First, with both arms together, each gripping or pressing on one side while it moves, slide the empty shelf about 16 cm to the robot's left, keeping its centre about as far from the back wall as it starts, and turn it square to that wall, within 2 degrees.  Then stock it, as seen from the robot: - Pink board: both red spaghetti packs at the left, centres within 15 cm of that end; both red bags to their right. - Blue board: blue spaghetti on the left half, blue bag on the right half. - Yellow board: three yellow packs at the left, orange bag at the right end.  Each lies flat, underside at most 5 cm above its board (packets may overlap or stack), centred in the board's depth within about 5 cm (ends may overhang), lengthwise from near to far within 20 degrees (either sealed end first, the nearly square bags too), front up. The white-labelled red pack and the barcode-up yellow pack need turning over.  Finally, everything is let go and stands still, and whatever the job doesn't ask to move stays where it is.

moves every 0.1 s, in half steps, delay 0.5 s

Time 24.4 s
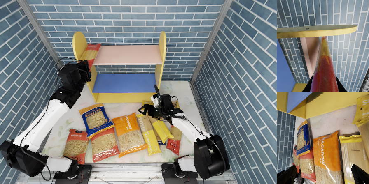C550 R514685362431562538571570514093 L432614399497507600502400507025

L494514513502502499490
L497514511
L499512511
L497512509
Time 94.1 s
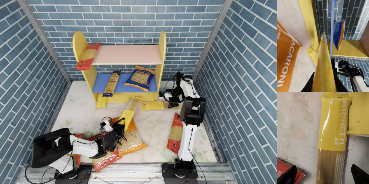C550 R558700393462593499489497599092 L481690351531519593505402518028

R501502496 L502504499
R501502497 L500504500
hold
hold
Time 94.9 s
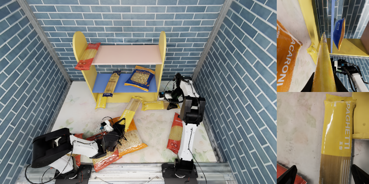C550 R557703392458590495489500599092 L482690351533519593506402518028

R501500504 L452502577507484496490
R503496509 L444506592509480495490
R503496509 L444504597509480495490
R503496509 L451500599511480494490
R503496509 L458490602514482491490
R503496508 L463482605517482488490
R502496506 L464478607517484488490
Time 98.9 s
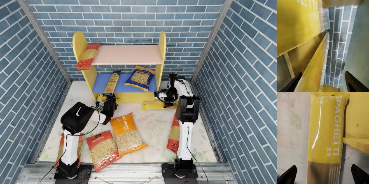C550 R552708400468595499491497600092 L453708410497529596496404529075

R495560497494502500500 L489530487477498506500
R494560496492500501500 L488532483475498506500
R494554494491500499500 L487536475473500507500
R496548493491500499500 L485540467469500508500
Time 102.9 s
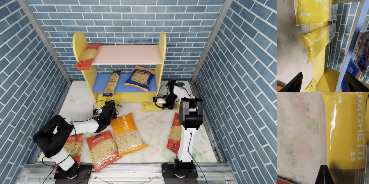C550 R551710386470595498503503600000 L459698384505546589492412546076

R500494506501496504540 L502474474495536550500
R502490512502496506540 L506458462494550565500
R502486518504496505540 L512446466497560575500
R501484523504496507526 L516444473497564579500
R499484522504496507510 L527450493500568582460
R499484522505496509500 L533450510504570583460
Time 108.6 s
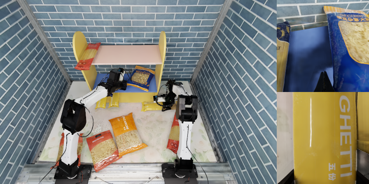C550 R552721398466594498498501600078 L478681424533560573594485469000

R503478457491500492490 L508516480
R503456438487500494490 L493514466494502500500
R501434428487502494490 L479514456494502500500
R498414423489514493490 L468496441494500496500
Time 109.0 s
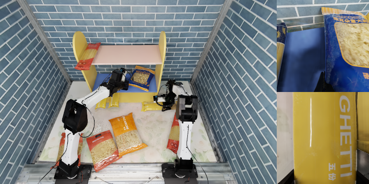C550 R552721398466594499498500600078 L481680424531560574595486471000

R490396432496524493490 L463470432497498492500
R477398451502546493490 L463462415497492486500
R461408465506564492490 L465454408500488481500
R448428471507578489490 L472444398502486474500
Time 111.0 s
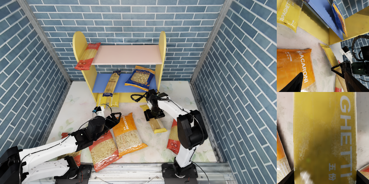C550 R528703359494600506597505524078 L472680349547540579558419506074

R463456496517574494490 L543520439489482455500
R473470502515552495490 L529520465492486471500
R484476509515534495490 L523510480496490480500
R493474517516520497490 L508498491499492485500
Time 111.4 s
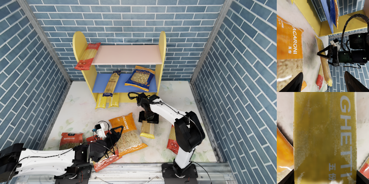C550 R520700351502600504598498483078 L480681328554527580530405511074

R495472523518510498490 L497496497501492491500
R496470525518506498490 L491496499501494496500
R496472525518504498490 L489496499
R496472525518502498490 L491498499
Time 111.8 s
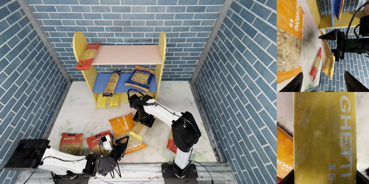C550 R513698347506600503589496454078 L489687317555523581516403516074

R496472525518500498490 L489500499
R497476522516500499490 L491500499
R499482517515500499490 L492502501
R501488510510500499490 L494502500
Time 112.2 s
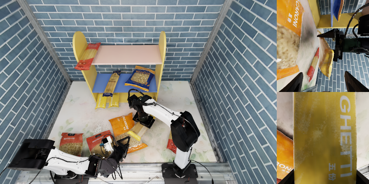C550 R513698346507600501586494449078 L490687316554521581511402517074

R500488506507500502490 L494504500
R497490505505500503490 L496506499
R497490505 L497506499
R497492503 L497506499
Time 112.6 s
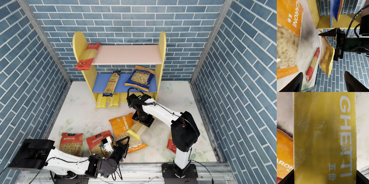C550 R513696348509599506585496448078 L490686316553520582510402517074

R497494503 L498506501
R496496501 L498504501
L498504501
L498504501
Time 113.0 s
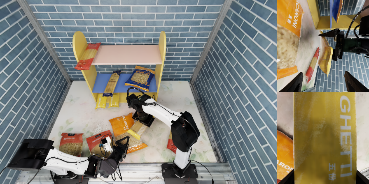C550 R513695349510599508585496448078 L490686316553520582510402517074

hold
hold
hold
hold
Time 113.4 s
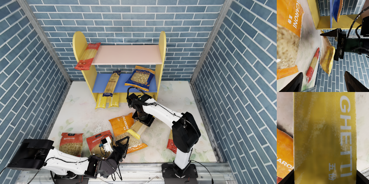C550 R513695349509599509585497448078 L490686316553520582510402517074

L514496510501502496500
L525490519500504494500
L545494542500504494500
L564494561500502494500
L576496570500502494500
L580494570502502493500
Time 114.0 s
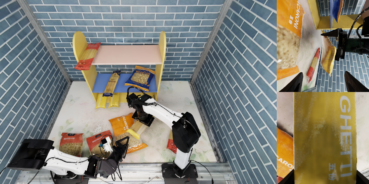C550 R513694349509599510585498448078 L489687316553520582511402517074

L561496551503502495500
L545498535503502497500
L528492516503504497460
L520490508503504495460
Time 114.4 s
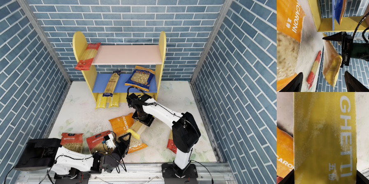C550 R513694349509599510585498448078 L493690324550522584512402518074

L513494502502504499460
R497502497 L505514496498504507464
R497502497 L505516496499504509470
R497502499 L504516494499506509472
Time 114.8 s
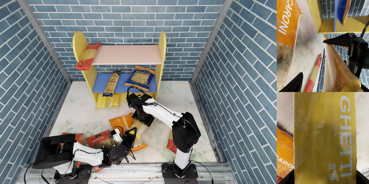C550 R513694349509599510585498448078 L499692332548522585512403519065

R497502497 L504514494499504509472
L503514495498504507472
R499500498499500503516 L503514495498504507490
R501498497498500501516 L503514495498504507490
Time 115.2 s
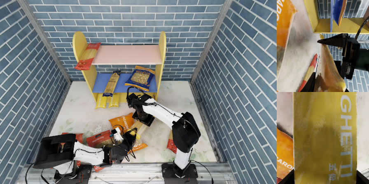C550 R513694349510599510585497448078 L501689333548519585507402517029

R503474497501500497514 L503514495498504507490
R512456498505500490500 L510490499
R516442497510498486500 L520454504505500477490
R522436495516494484500 L521440508507498470490
R524462496522486489500 L514438516507492470490
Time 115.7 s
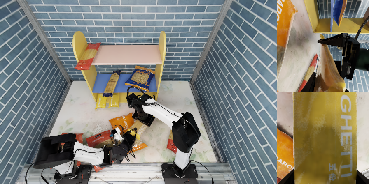C550 R513694349509599510585498448085 L500690333548521585510402518028

R527490499527480493500 L506442525508490472490
R528516501531472498500 L486446547508480474490
R521528506535468503500 L468452568509472476490
R509528510537464511500 L451456586510464478490
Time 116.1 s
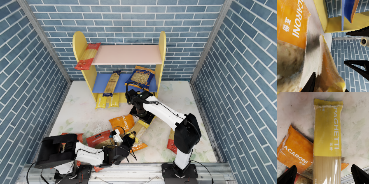C550 R510685351505599516586504449092 L498698331547530583524405521028

R501522515537462517500 L444458590510462480490
R490520514531458530500 L454462572511468482490
R478520509522452541500 L469466552509476482490
R470518504512444555500 L488470527508486485490
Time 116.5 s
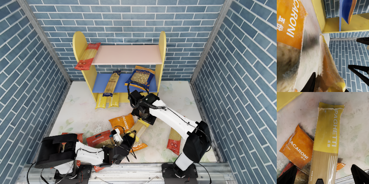C550 R513680348499596528590513457092 L498696333547528584519404521028

R459514497505436566500 L499472515508492485490
R453510492497428575500 L502472512508494485490
R451508487494422582500 L502472512508494485490
R455512485490422585500 L502472512508494485490
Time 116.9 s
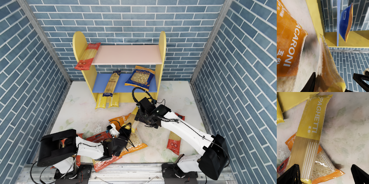C550 R515682346481590540593530477092 L490695345533525591514403522028

R461520483488422584500 L500472513508494485490
R467532484485432575500 L500474513506494485490
R476534485484442566500 L499474511506494487490
R484528489489460548500 L499476511505494490490
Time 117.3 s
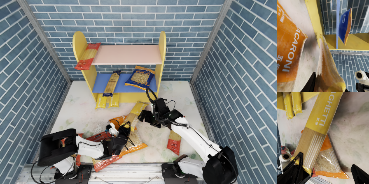C550 R514683347446578531581558497092 L489695346532525592513403522028

R491522490492474532500 L501480508505496490490
R495514485494484521500 L502486506502498493490
R499512485494490515500 L503494501
R502512487493494511500
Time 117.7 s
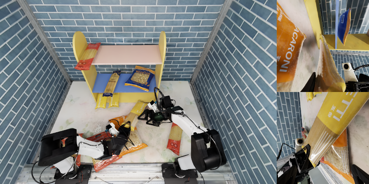C550 R510688347416554502554584508092 L489694347532523592511403521028

R503516489492496507500 L504504499
R503518489491498505500 L504504499
R503518491491498505500 L502504499
R503516491491500505500 L501504497
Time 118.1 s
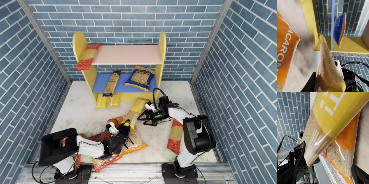C550 R508691348410542490541591512092 L489691348530519593505402518028

R503512491492500503500 L501506497
R503510489 L501506497
R502508493 L501506497
R501506496 L501504497
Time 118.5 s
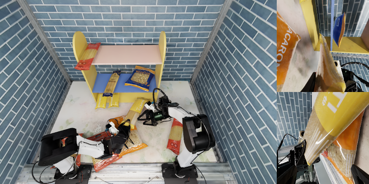C550 R508691348409540488538591513092 L489690348530519593505402518028

L501506497
L501504497
hold
hold
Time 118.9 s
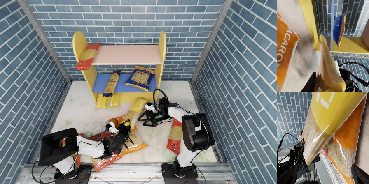C550 R509692347408538487537592511092 L489690348530519593505402518028

R501504502 L496498514502498499490
R503508501499502496500 L492496528504496499490
R503508501 L480498559507490496490
R501506502 L471496585509486495490
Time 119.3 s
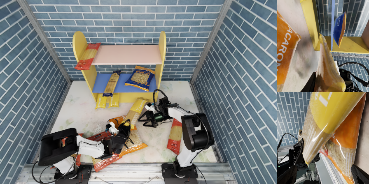C550 R509692346408538487537592510092 L489691348531519593505402519028

R502504506 L466496602511482494490
R502502506 L466488608515482493490
R502502506 L472486606516484491490
R500502506 L473486604516486491490
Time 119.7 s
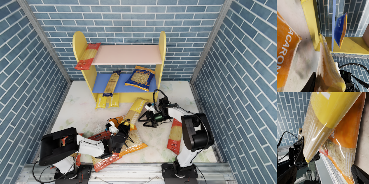C550 R509693346408538487537592510092 L488692350529520593506402520028

R502502506 L475486603515486493490
R501502504 L475488603515486493490
R501502504 L485494602511488494490
R501502504 L495500601507490496490
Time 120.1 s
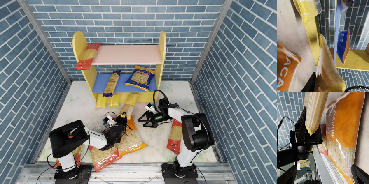C550 R509693346408538487537592509092 L480696367517520597505402519028

L507510592501492497490
L516520585496496499490
L517532570490500501490
L513540557485502501490
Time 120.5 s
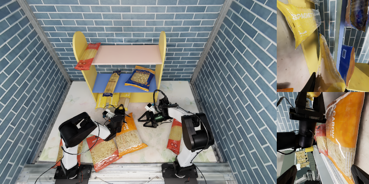C550 R509693346408538487537592509092 L474698385505518598502402518028

L506540544484502501490
L504534539485502501490
L502520527491502499490
L501522516492502501490
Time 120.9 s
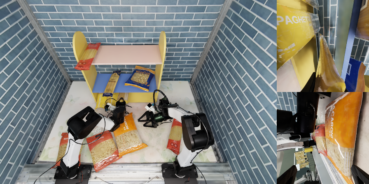C550 R509693346409539487538592509092 L473700400499517598499401517028

L500522506494502502490
L501522504494502502490
L503520501494502502490
L503520501494502502490
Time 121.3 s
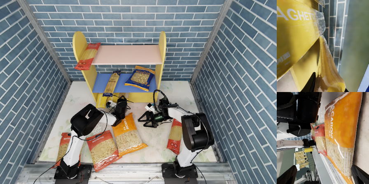C550 R509693346409539487538592509092 L474705408498524597499403524028

L502520499494502502490
L500520500495502504490
L500520500495502504490
L501520497495502504490
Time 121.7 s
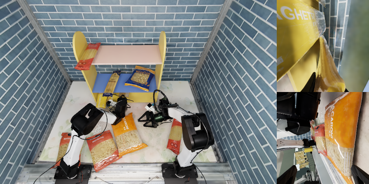C550 R509693346409539487538592509092 L474705409498524597498403524028

L501518497495502504490
L501518496495502504490
L501518496495502504490
L503524495491506503540
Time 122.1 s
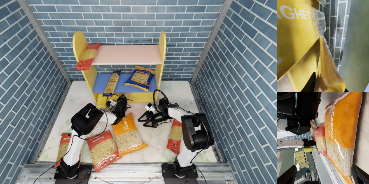C550 R509693347409539487538592509092 L474705410498524597498403524028

L504530494487508504540
L504538494480514504540
L502540493477514506512
L502538493474516504506
L501536491472516505500
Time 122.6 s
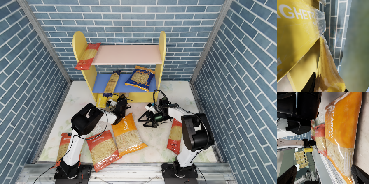C550 R509693347409539487538592509092 L474705410498524597498403524032

L503534489470516506500
L499532485466514507500
L495530472454510509500
L489534455443506513500
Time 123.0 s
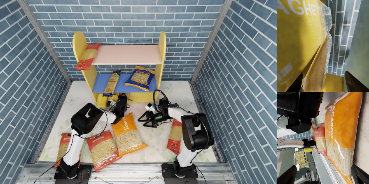C550 R509693347409539487538592509092 L475710410504531595500405532076

L487532435437504514500
L485532416435500515500
L481524386451498516500
L478516364465498516500
